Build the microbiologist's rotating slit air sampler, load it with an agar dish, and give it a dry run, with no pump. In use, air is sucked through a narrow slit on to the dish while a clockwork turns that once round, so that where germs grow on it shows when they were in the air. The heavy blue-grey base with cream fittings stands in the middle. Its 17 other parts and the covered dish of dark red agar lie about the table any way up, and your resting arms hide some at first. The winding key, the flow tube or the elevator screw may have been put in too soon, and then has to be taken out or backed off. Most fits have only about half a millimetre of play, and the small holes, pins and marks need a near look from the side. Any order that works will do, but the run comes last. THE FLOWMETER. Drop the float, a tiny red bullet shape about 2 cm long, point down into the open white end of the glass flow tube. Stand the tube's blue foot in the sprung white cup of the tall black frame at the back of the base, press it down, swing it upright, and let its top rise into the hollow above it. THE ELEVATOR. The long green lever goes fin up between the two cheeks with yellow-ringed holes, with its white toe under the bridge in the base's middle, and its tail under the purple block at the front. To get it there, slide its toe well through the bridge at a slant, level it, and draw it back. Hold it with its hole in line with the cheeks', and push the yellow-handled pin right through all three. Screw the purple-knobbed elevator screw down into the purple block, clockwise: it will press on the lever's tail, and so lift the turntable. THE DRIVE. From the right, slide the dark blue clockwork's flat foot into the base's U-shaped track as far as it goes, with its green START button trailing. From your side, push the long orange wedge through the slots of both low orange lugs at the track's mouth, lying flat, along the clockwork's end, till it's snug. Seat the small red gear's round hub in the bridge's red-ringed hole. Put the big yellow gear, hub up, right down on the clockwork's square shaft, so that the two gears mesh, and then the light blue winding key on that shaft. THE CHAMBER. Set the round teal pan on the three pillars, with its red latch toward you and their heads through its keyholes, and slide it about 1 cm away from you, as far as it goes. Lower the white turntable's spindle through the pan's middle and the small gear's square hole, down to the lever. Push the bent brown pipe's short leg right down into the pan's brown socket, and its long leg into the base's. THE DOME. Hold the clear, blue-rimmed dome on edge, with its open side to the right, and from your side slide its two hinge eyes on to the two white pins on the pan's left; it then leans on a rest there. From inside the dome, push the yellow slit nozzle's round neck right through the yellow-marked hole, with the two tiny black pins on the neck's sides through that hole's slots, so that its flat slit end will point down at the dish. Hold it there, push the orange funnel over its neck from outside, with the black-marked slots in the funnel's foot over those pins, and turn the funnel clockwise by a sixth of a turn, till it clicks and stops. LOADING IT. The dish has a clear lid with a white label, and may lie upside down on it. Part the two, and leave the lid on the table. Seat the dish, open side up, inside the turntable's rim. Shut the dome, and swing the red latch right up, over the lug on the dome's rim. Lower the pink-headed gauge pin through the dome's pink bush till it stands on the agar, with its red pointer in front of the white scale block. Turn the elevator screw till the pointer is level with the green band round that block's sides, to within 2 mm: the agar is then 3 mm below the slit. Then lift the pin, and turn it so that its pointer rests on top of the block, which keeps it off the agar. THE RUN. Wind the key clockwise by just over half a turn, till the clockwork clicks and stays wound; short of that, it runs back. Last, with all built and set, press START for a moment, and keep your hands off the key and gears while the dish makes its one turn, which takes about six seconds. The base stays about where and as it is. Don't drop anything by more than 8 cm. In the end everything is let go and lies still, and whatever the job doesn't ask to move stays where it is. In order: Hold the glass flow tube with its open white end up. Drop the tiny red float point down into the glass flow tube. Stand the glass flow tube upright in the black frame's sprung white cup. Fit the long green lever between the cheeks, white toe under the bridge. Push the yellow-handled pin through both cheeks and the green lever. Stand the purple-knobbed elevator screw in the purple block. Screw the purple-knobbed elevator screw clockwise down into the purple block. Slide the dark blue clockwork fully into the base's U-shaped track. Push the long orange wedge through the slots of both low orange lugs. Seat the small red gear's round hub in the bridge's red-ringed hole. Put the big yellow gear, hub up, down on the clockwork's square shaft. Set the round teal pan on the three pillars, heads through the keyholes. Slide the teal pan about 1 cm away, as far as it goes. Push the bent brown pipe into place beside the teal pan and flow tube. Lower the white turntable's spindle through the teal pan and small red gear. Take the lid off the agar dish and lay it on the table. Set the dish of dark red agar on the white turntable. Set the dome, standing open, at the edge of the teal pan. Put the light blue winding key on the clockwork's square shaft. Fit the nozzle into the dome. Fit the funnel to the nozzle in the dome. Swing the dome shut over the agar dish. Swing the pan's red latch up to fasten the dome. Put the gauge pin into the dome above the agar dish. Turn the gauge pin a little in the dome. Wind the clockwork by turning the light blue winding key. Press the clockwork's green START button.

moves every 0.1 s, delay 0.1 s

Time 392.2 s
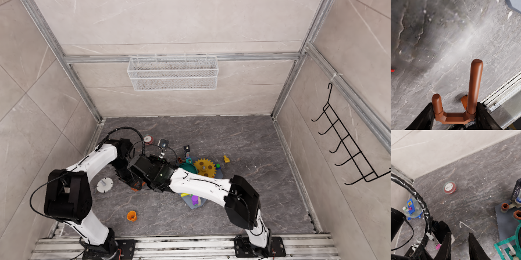C550 R458673354482553583591541494022 L433705332528592471579461452048

R500500502 L530465522469458486490
L530465524469457485490
L529465527468457485490
L528466529468457484490
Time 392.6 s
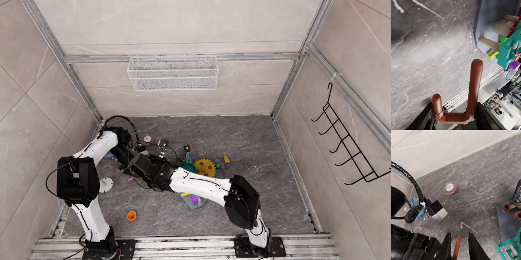C550 R457673354481552583591542494022 L440697342553578466582443497048

L527467533469457484490
L526468535469457483490
L525469538470458483490
L523471542471459483490
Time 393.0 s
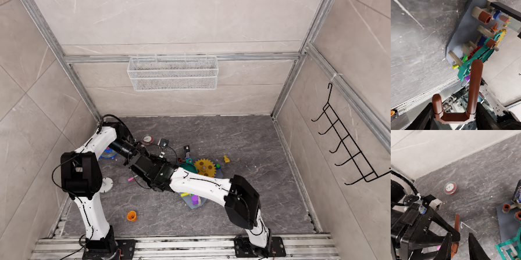C550 R457673354481552583590542494022 L447689352575561475565438544048

L521475536476466485490
L519478529480472487490
L515482515486481490490
L512480506491488493490
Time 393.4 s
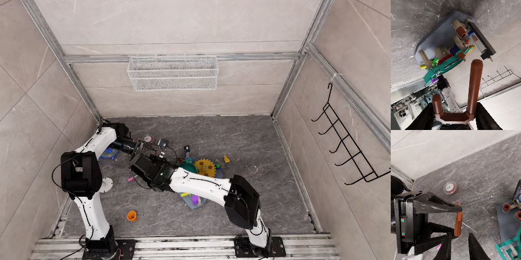C550 R457673354481553583591542494022 L452686361588547489538447576048

L508479504497493495490
L506481503500496496490
L505486501501498497490
L505488500
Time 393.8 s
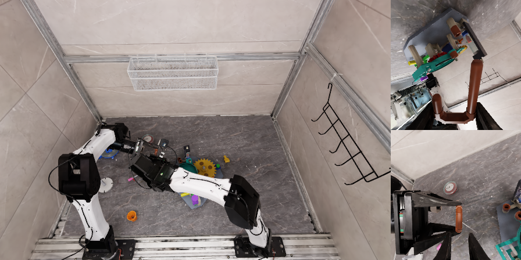C550 R457673354481553583591542494022 L453684362590544494530450581048

L504488500
L504487500
L504488500
L503491500
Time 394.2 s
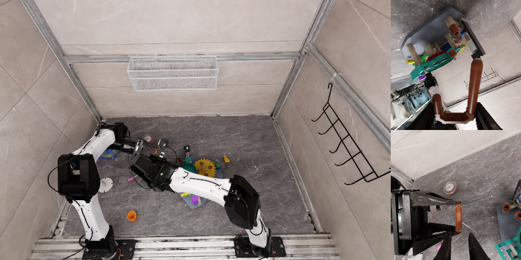C550 R457673354481553583591542494022 L454682362590542495528450582048

L502495500
L501498501
hold
hold
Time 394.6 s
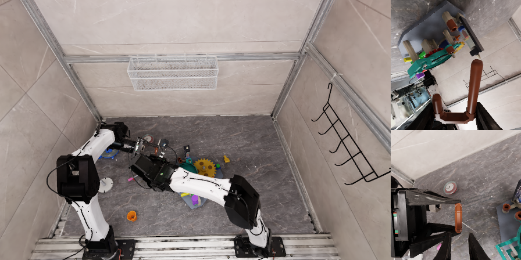C550 R457673354481553583591542494022 L454681362591542495528449581048

R498504505
R497508511499499499500
R498507510
R497507511
R496504509
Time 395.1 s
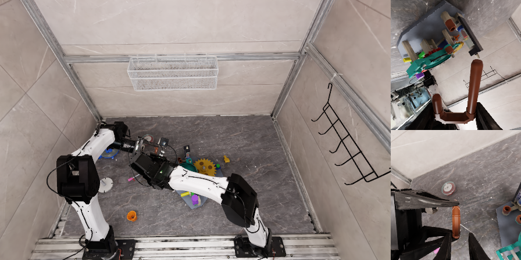C550 R458676357483554583591540493022 L454681362591542495528448581048

R494504509
R495504509
R495503508
R495502508
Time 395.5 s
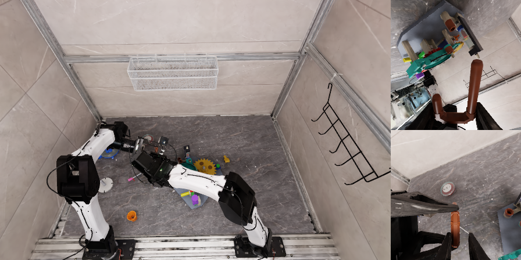C550 R457678360483554582592540493022 L454680362591542495528448581048

R495502508
R495503508
R496502505
R496500502
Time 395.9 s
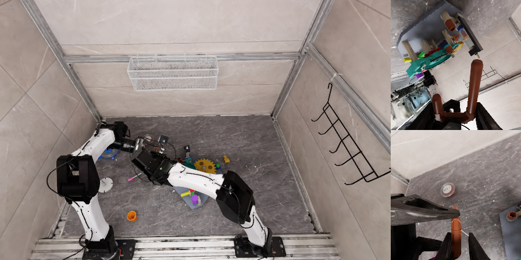C550 R456679362482554582592540493022 L454680362591542495528448581048

R497498501
R497498501
R497498500
R497498500
R498498500
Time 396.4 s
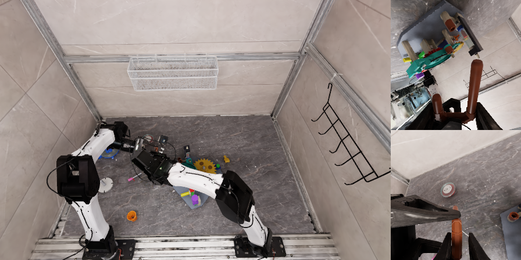C550 R456679362482554582591540494022 L454680362591542495528448581048

hold
hold
R500499500500499501483
R500500500500500500483
